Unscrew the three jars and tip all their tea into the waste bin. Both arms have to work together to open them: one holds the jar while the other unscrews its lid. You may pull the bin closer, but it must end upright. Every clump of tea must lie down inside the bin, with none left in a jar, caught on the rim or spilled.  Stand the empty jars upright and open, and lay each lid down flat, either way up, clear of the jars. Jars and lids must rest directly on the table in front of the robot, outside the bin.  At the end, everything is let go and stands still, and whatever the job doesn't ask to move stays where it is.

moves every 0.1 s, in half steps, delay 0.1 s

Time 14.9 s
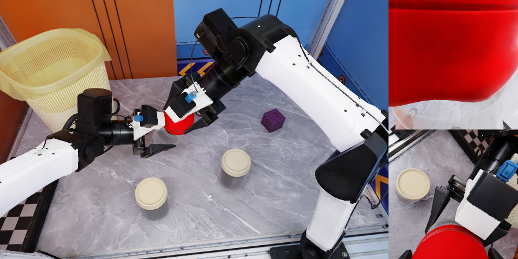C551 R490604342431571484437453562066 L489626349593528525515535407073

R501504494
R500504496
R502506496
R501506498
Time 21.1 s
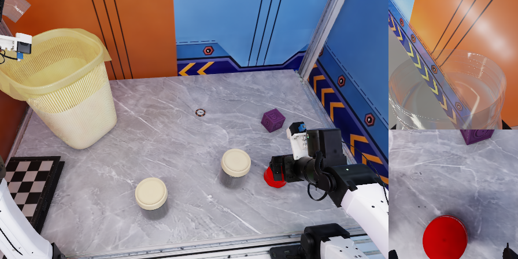C551 R573656345493578563599498513093 L389565403542463583435552556073

hold
R502490490 L513496501496504490490
R502482479 L522494505493508482490
R495466465502494501500 L543488505481516459490
R484456456500488500500 L567476507473524441490
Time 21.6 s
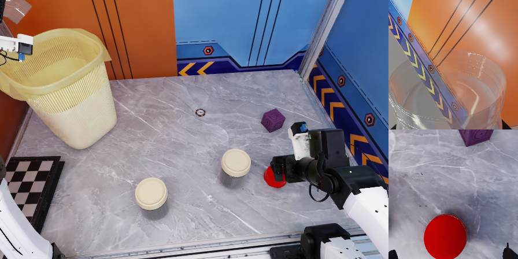C551 R573654343493576564599498513093 L389567404540464584438557554073

R455452457496474500500 L594468503463534419490
R428454460492462499500 L610456497457538403490
R394466474488448497500 L613460490451538392490
R373478487489442495500 L608470487447538386490
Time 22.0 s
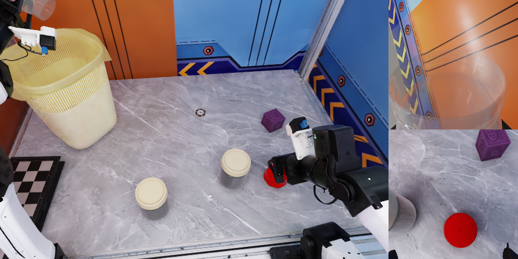C551 R565642339482573566596498528093 L405566406541465584473584548073

R360488492491440496500 L600484484442536382490
R353488492494442498500 L594498484438534380490
R348480483502444501500 L592510478434530378490
R343474476505444504500 L593514470434528378490
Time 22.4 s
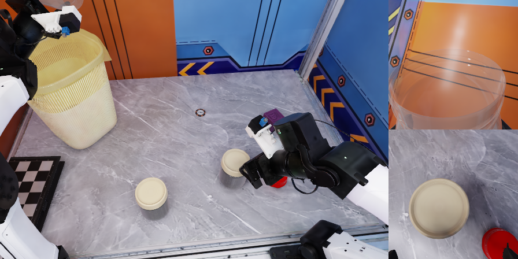C551 R545640337466578552583498556093 L422564405539468586523594525073

R344478462506446507500 L593522461434526380490
R348482453505448509500 L589526455434522380490
R355488436503450508500 L584542466438518391490
R358494424501450507500 L583554479443514399490
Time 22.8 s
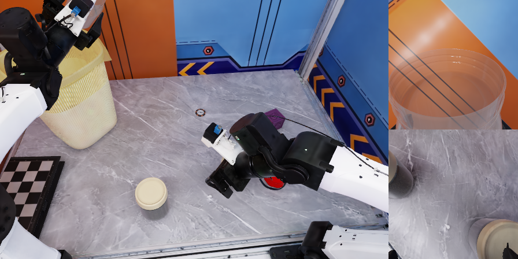C551 R517638330451579537558498582093 L441569399535479591576564486073

R376496423501456507500 L581576509451510420490
R392498428501462507500 L582592533458506434490
R421498447501472507500 L583602551468504452490
R439498459502480505500 L587620566473504462490
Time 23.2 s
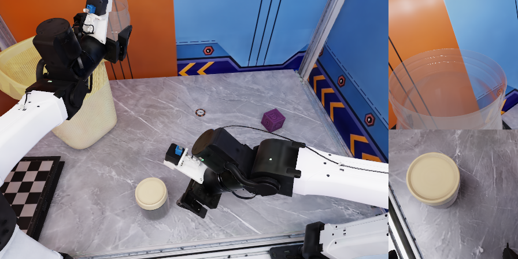C551 R498638318443579524537498593093 L455581399534490594592526470073

R461498479500488504500 L591624563478502471490
R476500490500492504500 L595614553483502473490
R485502496500494504500 L595600538491502475490
R487502494 L593590531495502476490
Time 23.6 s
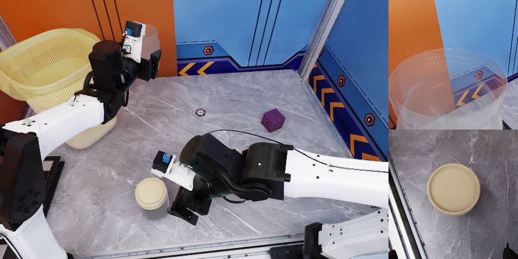C551 R494638315441578521532498595093 L471607409534505594594509466073

R487504494 L574586525499502478490
R489504495 L559588521502502481490
R492506494 L530586517505502483490
R493508495 L513586514508502486490
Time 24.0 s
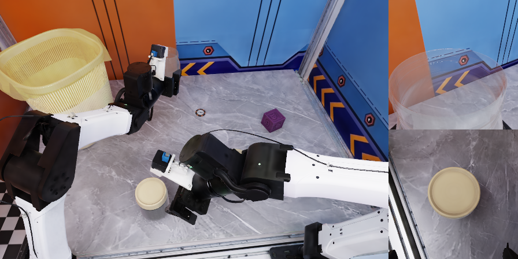C551 R493637315440577521532498595093 L483626411535511593594500465073

R498508495 L494582513512502488490
R500508496 L488578512514502488490
R503508497 L483574514515504491490
R503508497 L483570514515504491490
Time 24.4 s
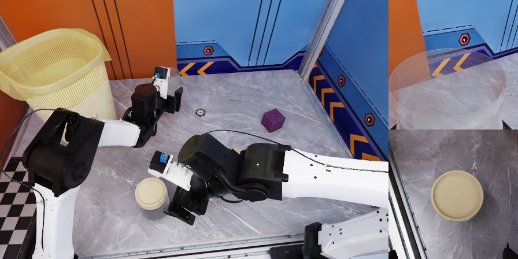C551 R492637315439576520530499595093 L482646412533513593594498467073

R504508500 L488560512517506492490
R504506500 L494550508517506492490
R504504502 L500532504515508491490
L506516502515510491490
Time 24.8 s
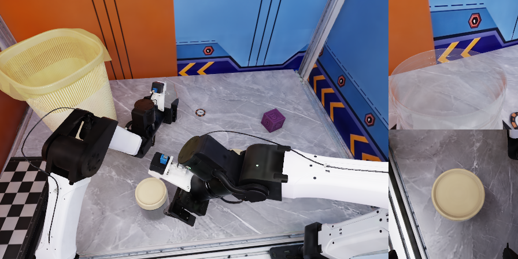C551 R492638314439577520530499596093 L478660414531512594595498469073

L508500501514510493490
L508496501511510494490
L509496499509510495490
L509496499509508495490
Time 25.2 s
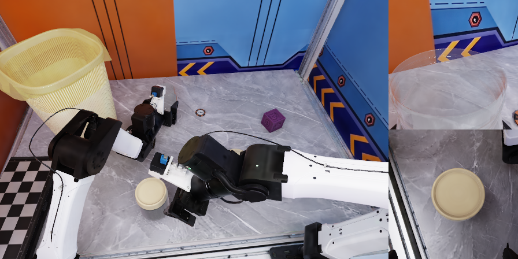C551 R492638314439577520530499596093 L478662414532509594595497469073

L508498501509508495490
L508498501507508494490
L506500501506508496490
L506496501506508496490
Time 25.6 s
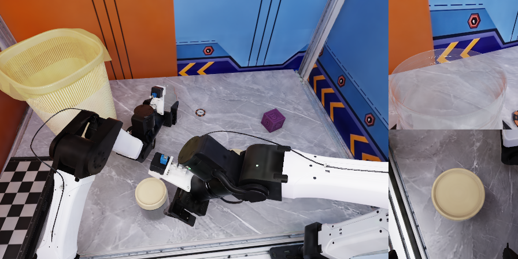C551 R492638314439577520530499596093 L478662414532507594595497468073

L506496501503506497490
L504496500
L504496500
L502496501
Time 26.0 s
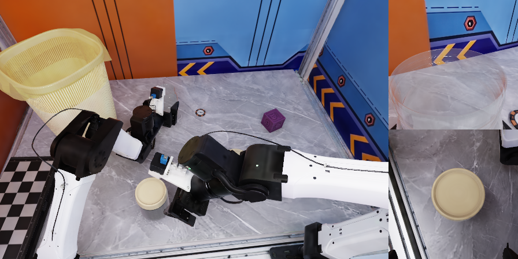C551 R492638314439577520530499596093 L479662414535505593594496465073

hold
hold
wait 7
L499498502500498500521
L499498502500498500521
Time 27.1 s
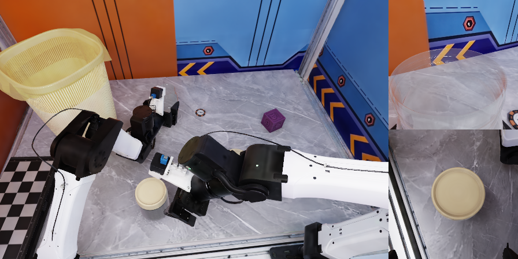C551 R492638314439577520530499596093 L479662414536505593593496464073

L499498502500500500519
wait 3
L498498495
L498494490
R494508504 L493482480
R489516511500502500500 L487470469
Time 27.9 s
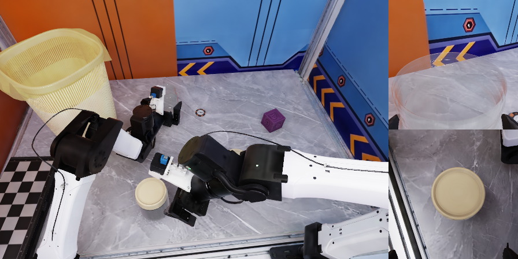C551 R492638314439577520530499596093 L479662414536505593593496464092

R476536520 L484438456
R462548527 L484402452
R444554535 L482374446507500499500
R431550538503500508500 L479366443
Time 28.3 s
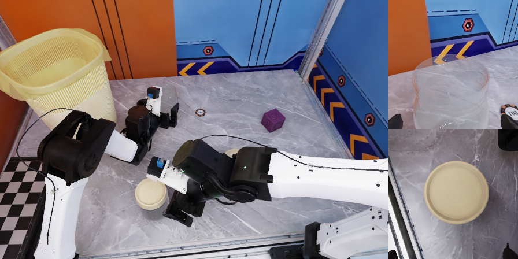C551 R490645316443580519530499595093 L477655408536506593593496465092

R424534535504500510500 L472380427
R423520532503500512500 L470396413
R427498528504500515500 L455420396493498506500
R426478525506500518500 L445436385494496508500
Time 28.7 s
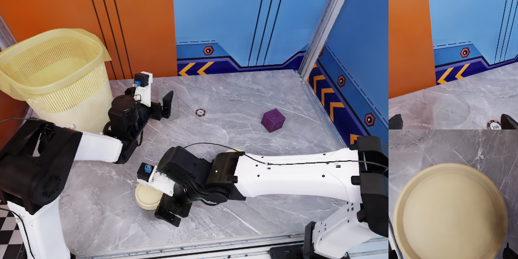C551 R484656319446582518530498595093 L474635399536501593593496464092

R439468522506500518500 L422454382496492514500
R451468518504500515500 L406468384499488522500
R464474513503500512500 L386484390504480532500
R472476510502500510500 L378496394507476540500
